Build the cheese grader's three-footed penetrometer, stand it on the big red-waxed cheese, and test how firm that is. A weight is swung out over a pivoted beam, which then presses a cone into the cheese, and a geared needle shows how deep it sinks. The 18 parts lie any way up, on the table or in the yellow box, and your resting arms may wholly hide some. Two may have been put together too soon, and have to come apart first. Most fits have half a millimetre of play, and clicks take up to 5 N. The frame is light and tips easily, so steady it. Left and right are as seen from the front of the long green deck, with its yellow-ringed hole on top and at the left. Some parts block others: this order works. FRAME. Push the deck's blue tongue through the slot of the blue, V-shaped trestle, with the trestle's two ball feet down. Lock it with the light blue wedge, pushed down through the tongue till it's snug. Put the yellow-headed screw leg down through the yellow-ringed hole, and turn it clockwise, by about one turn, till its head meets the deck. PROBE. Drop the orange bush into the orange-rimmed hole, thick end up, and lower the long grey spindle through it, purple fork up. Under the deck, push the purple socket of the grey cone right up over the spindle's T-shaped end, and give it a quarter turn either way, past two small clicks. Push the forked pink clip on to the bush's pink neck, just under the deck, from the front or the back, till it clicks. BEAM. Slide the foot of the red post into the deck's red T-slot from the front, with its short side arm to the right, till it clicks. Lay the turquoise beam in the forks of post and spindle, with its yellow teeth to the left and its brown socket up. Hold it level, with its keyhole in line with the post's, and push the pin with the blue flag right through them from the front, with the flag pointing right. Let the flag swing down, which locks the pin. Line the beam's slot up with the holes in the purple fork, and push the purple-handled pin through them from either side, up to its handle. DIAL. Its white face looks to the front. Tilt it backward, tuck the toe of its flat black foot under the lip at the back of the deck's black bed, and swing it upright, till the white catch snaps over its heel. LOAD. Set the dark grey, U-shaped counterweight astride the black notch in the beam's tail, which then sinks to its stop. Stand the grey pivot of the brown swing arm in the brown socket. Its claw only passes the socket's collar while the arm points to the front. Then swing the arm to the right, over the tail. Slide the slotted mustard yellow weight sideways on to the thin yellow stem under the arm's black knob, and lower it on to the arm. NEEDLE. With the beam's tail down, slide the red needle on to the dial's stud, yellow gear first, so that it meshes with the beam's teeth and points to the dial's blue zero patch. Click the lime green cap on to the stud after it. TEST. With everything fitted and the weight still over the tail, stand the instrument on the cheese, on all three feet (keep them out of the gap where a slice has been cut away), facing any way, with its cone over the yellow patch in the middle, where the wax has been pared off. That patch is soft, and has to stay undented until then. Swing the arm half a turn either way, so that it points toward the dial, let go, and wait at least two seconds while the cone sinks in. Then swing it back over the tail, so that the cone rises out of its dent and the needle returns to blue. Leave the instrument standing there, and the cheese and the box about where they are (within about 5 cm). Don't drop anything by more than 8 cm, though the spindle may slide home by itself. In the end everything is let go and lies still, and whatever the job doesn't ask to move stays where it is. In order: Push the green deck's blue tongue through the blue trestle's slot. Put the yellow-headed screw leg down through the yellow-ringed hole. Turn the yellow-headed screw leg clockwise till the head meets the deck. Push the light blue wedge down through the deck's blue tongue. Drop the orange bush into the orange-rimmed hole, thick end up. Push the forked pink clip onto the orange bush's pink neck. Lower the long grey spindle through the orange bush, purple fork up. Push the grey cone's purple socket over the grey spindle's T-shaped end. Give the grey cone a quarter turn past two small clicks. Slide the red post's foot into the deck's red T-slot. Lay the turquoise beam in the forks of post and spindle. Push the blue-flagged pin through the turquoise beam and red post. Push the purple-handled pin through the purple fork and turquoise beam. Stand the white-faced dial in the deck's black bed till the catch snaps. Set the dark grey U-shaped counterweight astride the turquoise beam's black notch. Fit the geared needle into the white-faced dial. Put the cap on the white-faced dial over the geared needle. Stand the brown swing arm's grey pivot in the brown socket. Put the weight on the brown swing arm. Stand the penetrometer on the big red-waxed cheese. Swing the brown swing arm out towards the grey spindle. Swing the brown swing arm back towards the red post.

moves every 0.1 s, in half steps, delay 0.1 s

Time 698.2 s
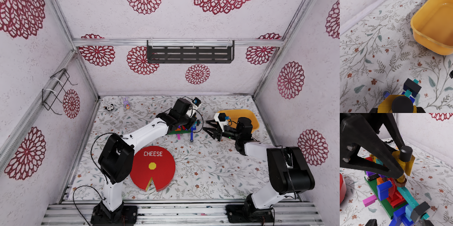C551 R547681377414517548548499588042 L532677387553560559568511428031

L495504503
L496504501
L498504500
L498504500
L498504500
L498504500
L500504498
L500504500
L498504500
hold
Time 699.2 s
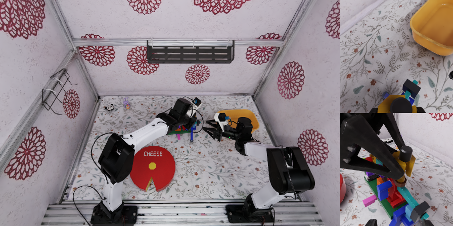C551 R547681377414517548548499588042 L532677387554560559568510427031

hold
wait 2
L500504498500504500490
L502508499500508500490
L502512499500508502490
